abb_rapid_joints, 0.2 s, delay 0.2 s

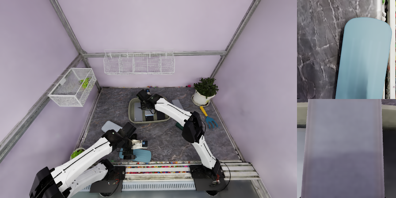R joints 47 134 126 -56 22 35, 431 54 125, 56 3 -83, 8 -100 2, 68. L joints -39 59 39 -55 16 50, 119 142 87, -1 -37 -93, -100 4 0, 88. Camera -53 57 795, 63 0 -77, -1 -100 -1
T_ROB_R: MoveAbsJ [46.7,133.8,125.8,-55.8,21.5,35.2], vmax, fine, tool0;
T_ROB_R: g_MoveTo 67.9;
T_ROB_L: MoveAbsJ [-39.4,59.4,38.7,-55.0,16.1,50.3], vmax, fine, tool0;
T_ROB_L: g_MoveTo 88.4;

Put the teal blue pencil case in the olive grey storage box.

T_ROB_R: g_MoveTo 26.3;
T_ROB_L: MoveAbsJ [-41.4,57.8,37.1,-55.7,19.6,54.3], vmax, fine, tool0;
T_ROB_L: g_MoveTo 89.4;
